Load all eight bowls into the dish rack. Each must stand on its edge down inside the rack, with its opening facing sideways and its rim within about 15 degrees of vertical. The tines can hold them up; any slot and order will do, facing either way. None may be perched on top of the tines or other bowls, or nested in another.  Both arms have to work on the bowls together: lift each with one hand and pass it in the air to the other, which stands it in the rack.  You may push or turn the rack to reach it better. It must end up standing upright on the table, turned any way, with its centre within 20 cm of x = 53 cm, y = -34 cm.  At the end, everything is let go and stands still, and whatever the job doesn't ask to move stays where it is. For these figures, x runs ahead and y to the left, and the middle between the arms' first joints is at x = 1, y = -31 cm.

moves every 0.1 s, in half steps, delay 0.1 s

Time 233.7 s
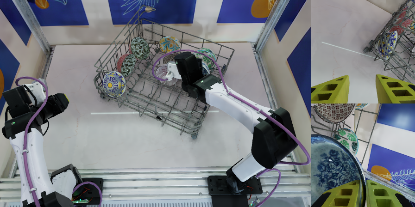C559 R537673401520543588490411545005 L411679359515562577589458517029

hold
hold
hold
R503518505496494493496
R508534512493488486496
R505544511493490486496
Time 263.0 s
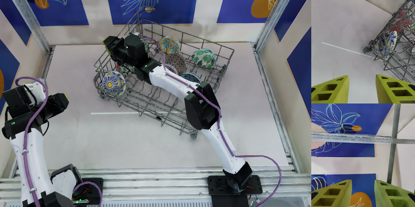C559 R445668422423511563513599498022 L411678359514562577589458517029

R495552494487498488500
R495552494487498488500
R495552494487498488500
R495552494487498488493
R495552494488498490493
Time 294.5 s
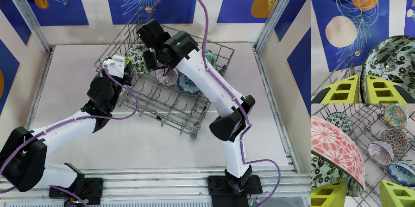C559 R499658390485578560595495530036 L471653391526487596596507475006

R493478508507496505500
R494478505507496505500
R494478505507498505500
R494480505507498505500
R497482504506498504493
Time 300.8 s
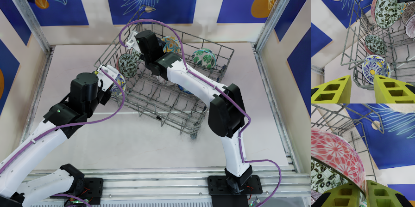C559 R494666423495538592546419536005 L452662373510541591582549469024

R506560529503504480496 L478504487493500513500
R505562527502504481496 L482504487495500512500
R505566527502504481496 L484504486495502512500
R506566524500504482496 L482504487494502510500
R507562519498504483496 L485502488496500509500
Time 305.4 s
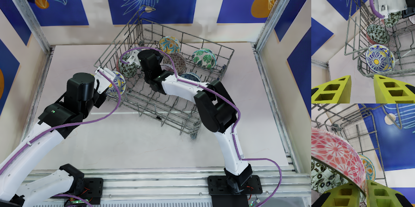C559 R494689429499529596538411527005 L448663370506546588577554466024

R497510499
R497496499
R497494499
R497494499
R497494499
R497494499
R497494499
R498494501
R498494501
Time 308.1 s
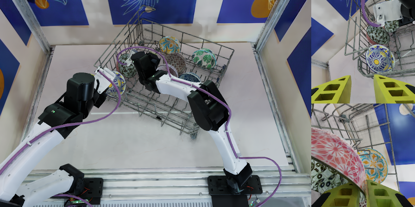C559 R493695430508535593539413530005 L448663370506546588577554466024

R508518498496508497496
R505514497496508497496
R504508498
hold
hold
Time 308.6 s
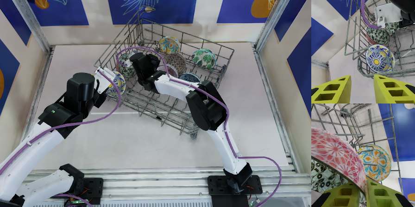C559 R494698429512537592539413530005 L448663370506546588577554466024

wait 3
R501502502
R504506503
R504506503502498499514
R504504503502498499514
R504504495500498500514
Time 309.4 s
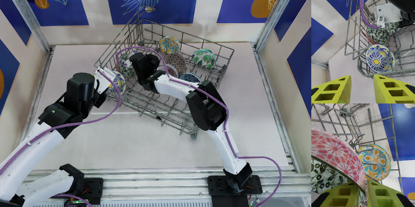C559 R494697429512536592540413529012 L448663370506546588577554466024

R509506487
R517498458
R524486432
R523474426
R523436435502494495500
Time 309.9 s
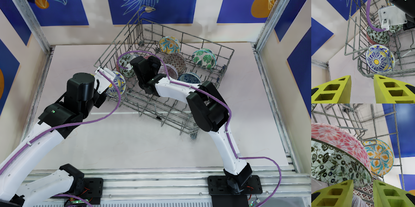C559 R495699425513537592538413530021 L448663370506546588577554466024

R529420443500494487500
R541418443497492477500
R538444456494492476500
R541454448490490467505
R543462442487486457505
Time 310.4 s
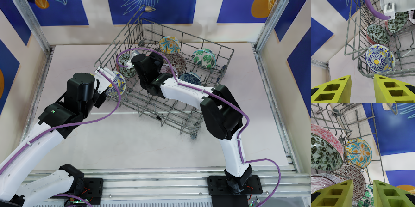C559 R498682417511533594537411527022 L448663370506546588577554466024

R544466437484484452500
R546454432485482449500
R547448429484482447500
R545460434485484449500
R544466428484484447505
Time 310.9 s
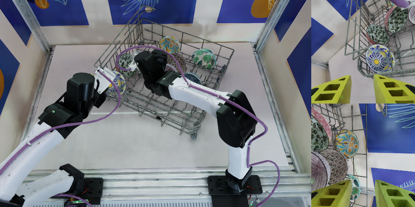C559 R502670408511533594517406531025 L448663370506546588577554466024

R545474425483482444505
R542484429484484446500
R542484429484484447500 L504496529498494501500
R542486429485484449500 L509494558496490502500
R543488426484482447500 L514488585496486500500
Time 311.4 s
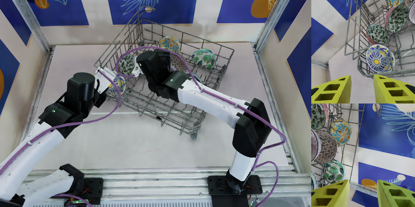C559 R506659398510533594494406533030 L448664372505547588577554466024

R538498442487486457500 L512476568499488498500
R538500442487488457506 L511470566503482496500
R538502438487486453506 L513464570503476496500
R537500427487484448500 L516474588499470498500
R537494423489482447500 L519498587496468500500
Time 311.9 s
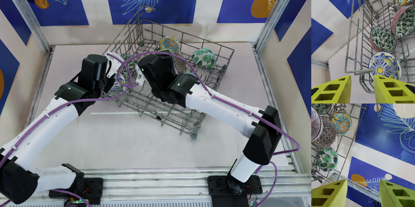C559 R508653388509533594475409534035 L452664387498551586579554470024

R539492422489484447500 L518512579495466503500
R538498425488484446500 L517518572493466504500
R534504426490484445500 L523528567494466505500
R533500427492484445500 L526540561496466506500
R533494427493484447500 L525550554497466508500
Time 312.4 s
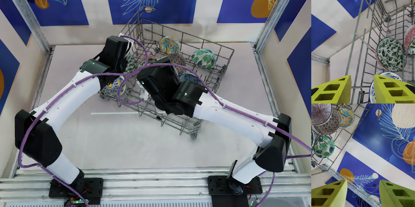C559 R509648375506533594453418531035 L457667405484553583583553483024

R526496428496484448500 L522560547500464509500
R523496430499484449500 L516564544503462510500
R518492435501484453500 L512562537505464509500
R525492452501488462500 L506542524506470508500
R521494462502490465500 L494534514508476507500
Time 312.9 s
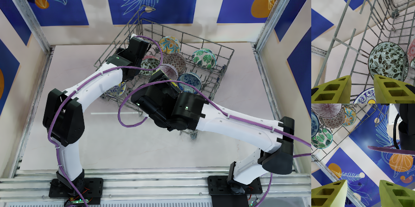C559 R506647362502531595433430524035 L463680415468553579583556496024

R519498468502492468500 L487526509510478506500
R512500467502492470500 L487528509509480504500
R512502471502492472500 L486540507505482506500
R511506478502494472500 L487548505502486508500
R513510482502496472500 L486546503502486508500
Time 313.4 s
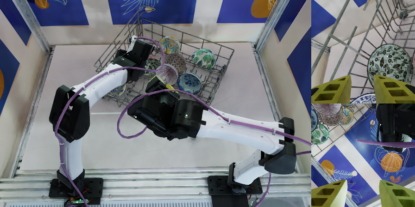C559 R504645356499528596427435518035 L462684417461549578583556506024

R512512483500496473500 L487540502502488508500
R510512484500496473500 L488536504501488506500
R509514487500496473500 L487538502501488506500
R507518487500496473500 L487538502499488507500
R509520491500498473500 L487536500499488507500
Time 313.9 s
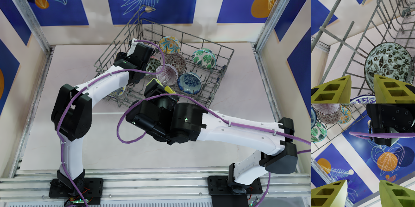C559 R503644353497526596424437515035 L461687418459547578583555510024

R511520495498498474500 L487530500497490508500
R513520498499498476500 L487526497497490508500
R515518499498498479500 L487524497497492508500
R515518499498498479500 L487524497497492508500
R515518499498500479500 L487526497497492508500
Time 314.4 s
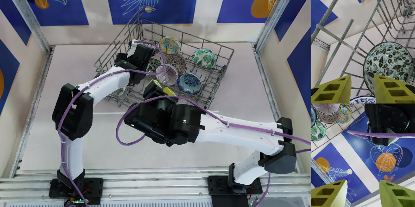C559 R502644352497526597422439514035 L461688418458547578583555511024

R515518499497500481500 L489524496497492508500
R513516498499500485500 L492516497496494506500
R509514500499500489500 L495506496
R506510499499500494500 L498498496
R504504500 L498496496
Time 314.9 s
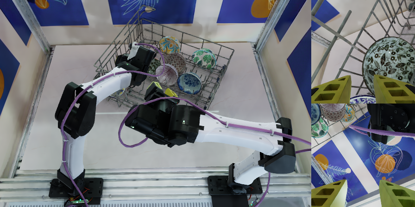C559 R504646352499527596418445514035 L460692418454546576580558514024

hold
L501498497
L502496499
L503494501
L503494501
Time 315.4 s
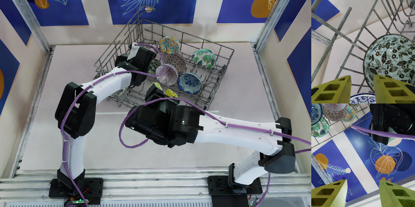C559 R504647352499527596417446515035 L459692418453546575580559513024

L504492503
L504492503
L504492503
L504494503
L503496501
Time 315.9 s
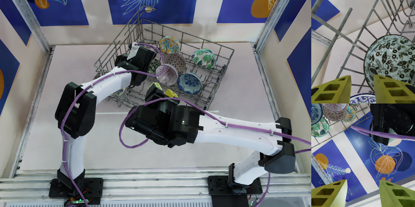C559 R504647352499527596417446515035 L459692418453546575580559514024

hold
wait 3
L492520511497500499500
L482536518495500498500
L481540521495500498500
L481544528
